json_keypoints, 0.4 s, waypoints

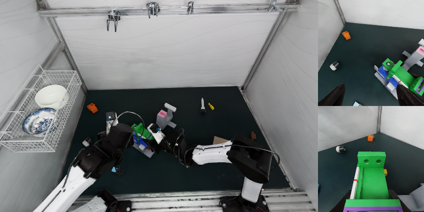R 293 122 138, 60 75 -28, 78 -62 0, 51. L 240 244 273, 82 13 -55, 15 -99 -1, 81. Camera -129 82 875, 64 -2 -77, -4 -100 -1
{"right": {"points": [221.2, 32.1, 171.9, 264.8, 144.5, 138.1, 320.4, 100.5, 138.3]}, "left": {"points": [141.6, 228.2, 339.8, 248.1, 194.3, 272.9, 232.5, 294.4, 274.1]}}

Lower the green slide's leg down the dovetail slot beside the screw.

{"right": {"points": [218.3, 29.1, 150.1, 266.9, 137.1, 115.4, 312.4, 101.3, 115.8]}, "left": {"points": [141.7, 228.1, 339.8, 248.2, 194.0, 273.0, 232.5, 294.5, 274.1]}}
